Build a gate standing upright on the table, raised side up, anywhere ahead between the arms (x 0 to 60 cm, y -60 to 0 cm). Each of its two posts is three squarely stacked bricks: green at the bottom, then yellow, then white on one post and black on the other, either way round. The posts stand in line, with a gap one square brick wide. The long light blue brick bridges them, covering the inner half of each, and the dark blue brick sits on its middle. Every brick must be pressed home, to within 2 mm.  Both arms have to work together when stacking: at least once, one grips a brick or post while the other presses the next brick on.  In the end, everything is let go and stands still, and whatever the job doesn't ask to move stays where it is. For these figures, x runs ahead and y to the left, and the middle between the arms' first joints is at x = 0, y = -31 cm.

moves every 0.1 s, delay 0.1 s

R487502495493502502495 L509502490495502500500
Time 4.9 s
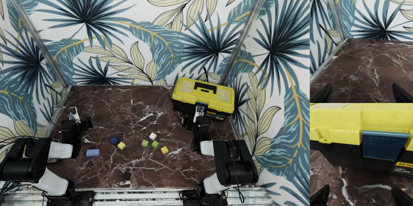C551 R562695385509540591599504488092 L399691385477527593597505523094

R474505491486505504495 L518504481490504500500
R466503488482507506492 L526505471485505500492
R469498489482510507494 L529508466482505501492
R483501488484512505500 L522517468481503501495
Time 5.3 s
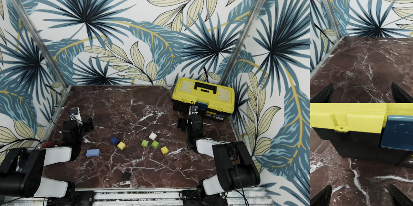C551 R551696384507552585599507488083 L407688380483531593599506516086

R485507485482513504494 L520525465477502502495
R483508483481513504494 L520528462475502502495
R483505486483511504500 L520521465478502502500
R481507486482511504494 L520514466479502502495
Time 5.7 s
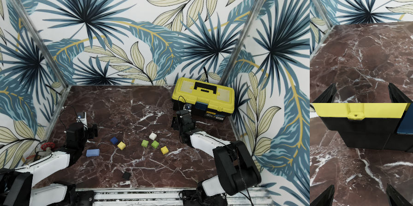C551 R541696380509567574597510479077 L417693368490551585599510506081

R481511482480512504494 L520510466480501502495
R482510483481511503500 L518509469482501502500
R480508483481511503494 L517508466481501503495
R480508482480511503495 L517509465480501503495
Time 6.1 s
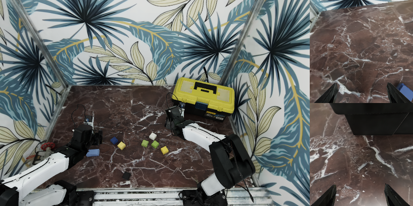C551 R533699377510579560595510471069 L426696359494565576599511498074

R481508483482510502500 L516506467482501503500
R479508481481510503494 L517505466483500503495
R477508479480510504494 L517506464482500503495
R478507481482509504500 L515505467483500503500
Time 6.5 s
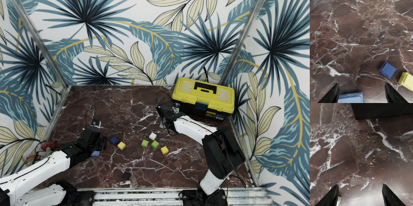C551 R525700374511587547593508464062 L434697351498575566599511490069

R476507480481508504494 L515505467482500504495
R475507478479508504494 L516506465482501504495
R476506481481508503500 L517505467483501503500
R475507479480508503500 L518505465482501503495
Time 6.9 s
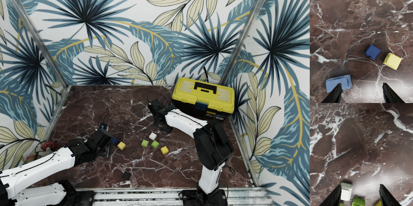C551 R516701372508594532590507457057 L442699342499585553598511484064

R475507476478508503500 L519505464481501503495
R478506478480508503500 L518504466483502502500
R477508478479508503500 L518504465482502502500
R477509476478508503500 L519504463481502503500
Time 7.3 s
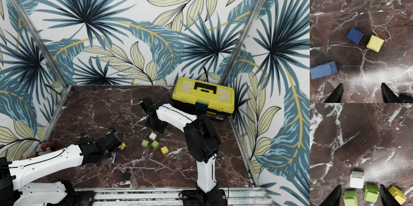C551 R506704368503599514586505450057 L451701331501593537597508477060

R478509478480507502500 L519503466482502503500
R488507480485505501500 L520503465482503503500
R497503483489503499500 L517503465482503503500
R502499488493502498500 L516502466483503503500
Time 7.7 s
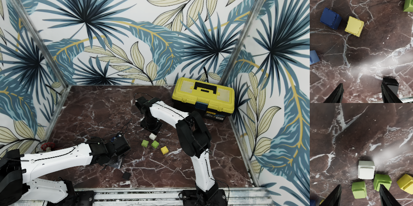C551 R500706365500600503584502446057 L458702323502597523596505471060

R503499492495502498500 L509501475487501503500
R503500493496501497500 L506501478489501503500
R503500494497501497500 L505501481490501503500
R503500495497501497500 L506501481490501504500
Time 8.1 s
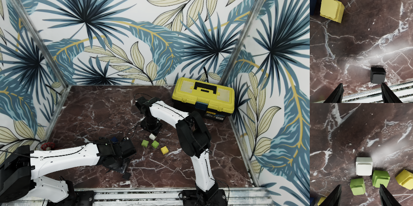C551 R501705364500600500584500445057 L463704317503599513595501468060

R502501496 L505501484491501504500
R501501498 L503500486492501504500
L501500487493501504500
L500499487494501504500
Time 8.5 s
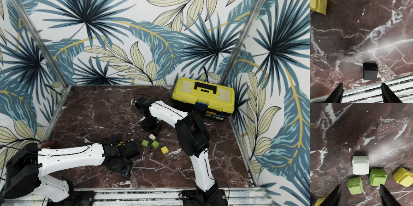C551 R501706363502600498583497445057 L466705314503600506594499466060

L500499487494501504500
L500499488494501504500
L498499491495500504500
L496498493496500504500
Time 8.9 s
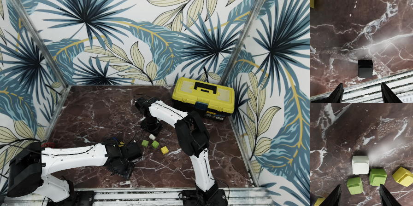C551 R501706363502600498583497445057 L468706312503600502594498465060

L495498494497500504500
L495497495498500504500
L494497495498500504500
L494497496498500504500
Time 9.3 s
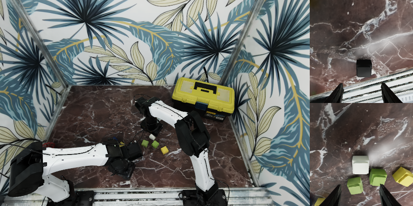C551 R501706363502600498583497445057 L468705311503600501594498465060

L495498497498500503500
L496499497499500503500
L497500498
L498500499
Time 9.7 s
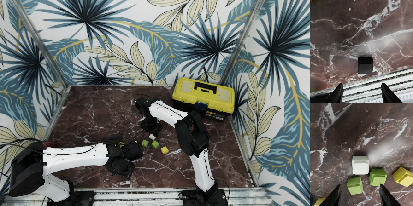C551 R501706363502600498583497445057 L467705310500600500594500465060

hold
hold
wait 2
R501508504501500501495 L504510501
R502515507501500501495 L507517500500501499500
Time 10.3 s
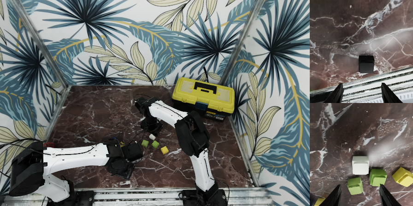C551 R501706364501600499583499445054 L467706310499600500594501465060

R504520508 L509523500
R507522505 L508523499
R507521502 L505520499
R507518501 L503517499
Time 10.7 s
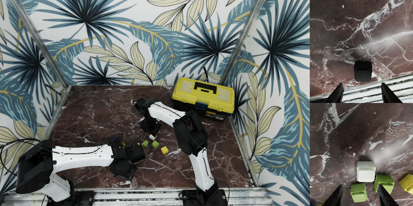C551 R500711366501600500584499445052 L469711310499600499593501464060

R507516500 L501516499
R507515499 L500515499
R507513499 L500513499
R507513499 L499513499
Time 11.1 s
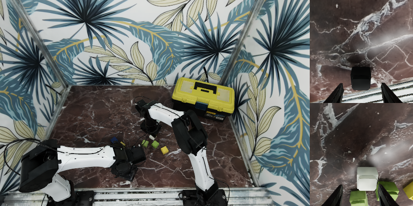C551 R500714366500600501584500445052 L470714310500600500593500464060

R507513498 L499513499
R508513498 L498513498
R508511497498501499488 L498510498500501500481
R509511496497501498488 L497507498500501500481
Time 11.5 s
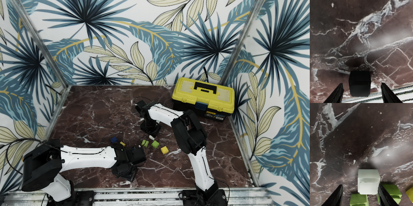C551 R500714366501600500584499445044 L470716310500600500593500464046

R508511497497501499494 L497506498500501500490
R506511498 L497505498
R506510498 L497505498
R506510498 L498504499
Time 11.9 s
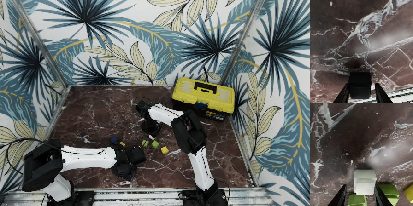C551 R501714366501600500584499445041 L469717310500600500593500464041

R506510498 L499502499
R506510498
R506510498
R506510498
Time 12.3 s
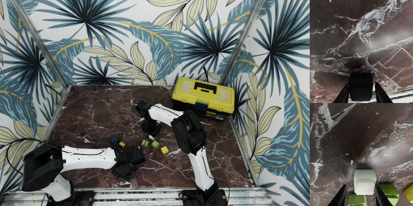C551 R501714366501600500584499445041 L469717310500600500593500464041

R506510498
R506510498
R506510498
R506510498
R509509496497501499514 L500500500500500501460
R512508495496501499514 L500500500500500501460
R513504494496501498508 L500500500500500500470
R514499494495501497500 L500500501500500500470
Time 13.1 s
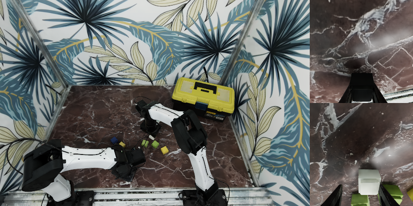C551 R499714366499600501583502445054 L469717310500600500593500464031

R516487495496501497500 L500500501500500501470
R517474497496501497500
R524473509497500498500 L499487503500501500490
R529474521 L498474505500503500490
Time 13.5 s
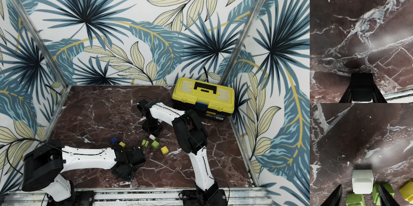C551 R504711368501600498583498444054 L469717310499600499593501463031

R531482521 L499469506500503500490
R523489510 L498468519501505498490
R511494500498498498500 L492471531501506499490
R503496495498498499500 L487475539500508500490
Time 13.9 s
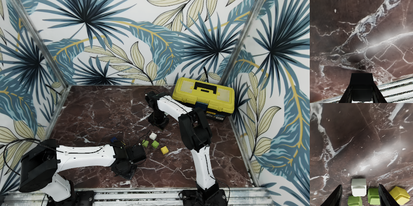C551 R511708374501600499581498442054 L469710314499600499592501460031

R501496495 L487481541500510499490
R501496496 L488488542500512499490
R501496496 L487494542500513500490
R500496496 L492497529500510500490
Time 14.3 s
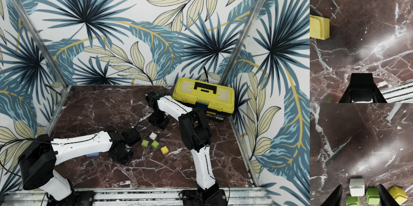C551 R511708373502600497582497443054 L464706329499600499588500453031

R500496497 L493497530500511500490
R499496499 L493495533500511499490
R499496500 L493495539501510499490
R499496501 L493496533501508499490
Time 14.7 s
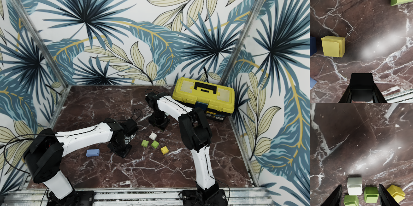C551 R511708372502600496582496443054 L461706338499600499585500447031

R499497501 L495498526501508499490
R499497501 L496500522500507499490
R499497501 L496501522501506499490
R499497501 L496501520501505499490
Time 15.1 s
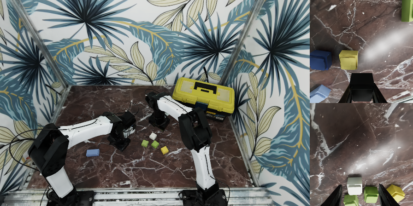C551 R511708372502600496582496443054 L459708344498600498581500441031

R499497501 L498500517501504498490
R499497501 L500499517502503498490
R499497501 L501498517502502498490
R499497501 L501499516502502498490
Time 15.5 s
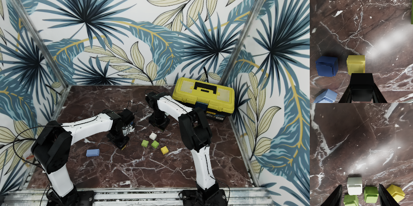C551 R511708372502600496582496443054 L458709347498600497578500438031

R499497501 L501499517502502498490
R499498501 L500499515502501498490
R499498501 L501497513502500497490
L502496510503500497490
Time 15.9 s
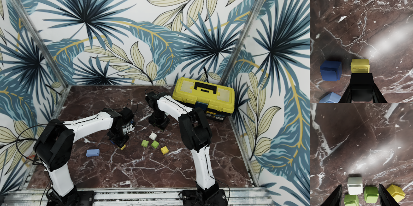C551 R511707372502600497582497443054 L457710349498600497577500437031

L503496509503500497490
L504496509503499497490
L503496508502499498490
L503496508502499498490
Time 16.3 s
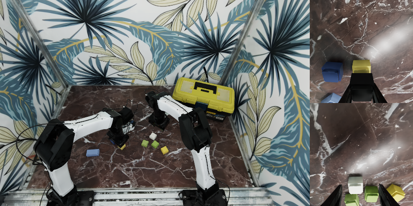C551 R511707372502600497582497443054 L458709351499600498577500436031

L502497506
L501499502
hold
hold
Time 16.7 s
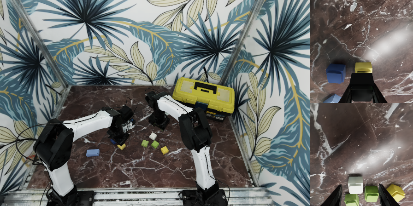C551 R511707372502600497582497443054 L458709352500600500578500437031

hold
L501502497500498500490
L502504495500495500490
L501505495500495500490
L500506495499496500490
L498508494
L498509494
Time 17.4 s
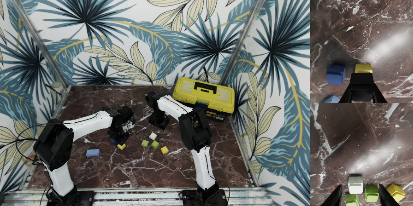C551 R511707372502600497582497443054 L459709353500600501580500439031

L499510493
L498509492
L498509491498499502490
L497509491497499502490
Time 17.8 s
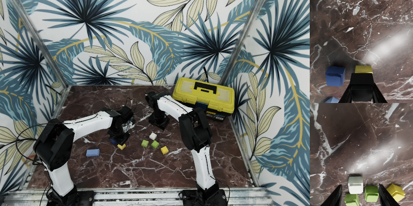C551 R511707372502600497582497443054 L458710352501600501580500440031

L497509491497499502490
L496508492497499502490
L497508492497499502490
L497508492497499502490
L497508492497499502490
L497508492497499502490
L497507493497499502490
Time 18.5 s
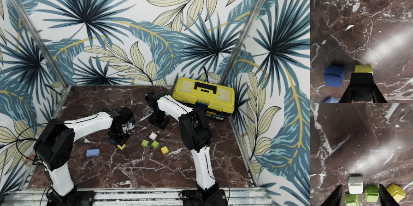C551 R511707373501600497582497443054 L458711351500600500580500440031

L499504495
L499503496
L499503496
L499503496
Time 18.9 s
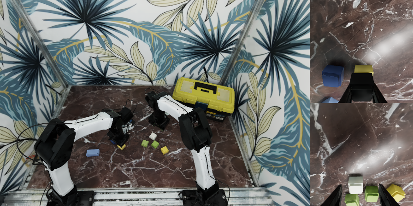C551 R511707373501600497582497443054 L458711351500600500581500441031

L499503496
L499503496
L500504489495501500490
L501506481491500500490
L502506481491501500490
L501506480491501500490
L501506479490501499490
L501506479490501499490
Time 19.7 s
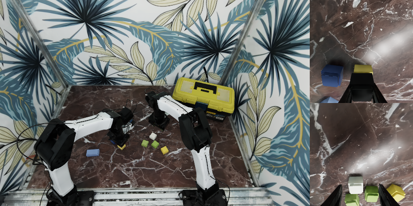C551 R511707373501600497582497443054 L458711351500600499581500442031

L501506479490501500490
L500506480491501500490
L497508488493501501490
L495510495496501502490
L493513493495501503490
L492516490494501504490
L491519489493500504490
L490522487492500505490
L490522487492500505490
L490522487492501505490
L493515491494501503490
L496508495496501502490
L496509494496500502490
L495509494496500502490
L495509494496500502490
L495509494496501502490
L495509494496501502490
L495509494496501502490
L495509494496500502490
L495509494496500502490
L488508488493502505490
L482508481491504508490
L480508480490504509490
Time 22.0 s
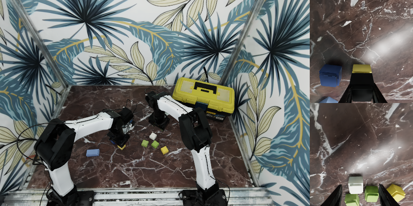C551 R511707373501600497582497443054 L458711351500600498581499441031

L479508478489503509490
L479508477489502510490
L480508478489502509490
L482505482491502508490
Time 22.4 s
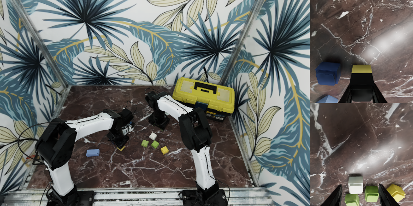C551 R511707373501600497582497443054 L457712349498600495580499441031

L482505482491502508490
L490506490495502504490
L497506497498502502490
L501507502500501500490
L500509500499502501490
L498512498
L497515497497501502490
L495518496496501503490
L495518496497502503490
L495518496497502503490
L498511499499501502490
L501505502501501500490
L501505502
L501505502
L501506502
L501506502
L501505502
L501505502
L501506502
L501505502
R508493494 L501501501503501499490
R515486488 L500497501505500497490
R527485479 L500487501505500497490
R535488472 L500476501504500498490
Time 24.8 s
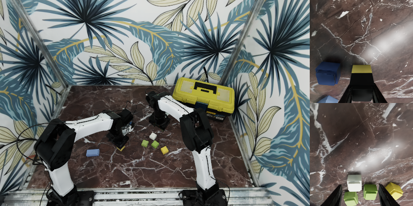C551 R514703369501600498583498444054 L457712348499600497580499440031

R534495474 L500471501
R535501476 L512464505503497499490
R534504476500499499500 L526458511505494497490
R532505477 L531459513506493496490
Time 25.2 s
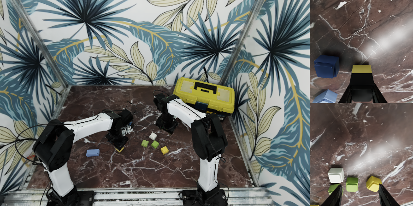C551 R523702361501600498582498443054 L459707348498600496581500441031

R532505478 L535472511504491498490
R533507479 L535485508501489500490
R531510480 L535490508501489500490
R522508486 L537489510502488499490
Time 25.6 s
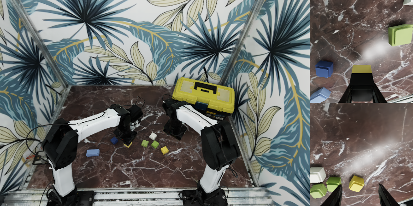C551 R533702353501600498582498443054 L471704350498600497585500447031

R511506495 L536486510503488498490
R506505499 L535485512503489497490
R506506498 L526486509503491498490
R506505496 L520489507502492498490
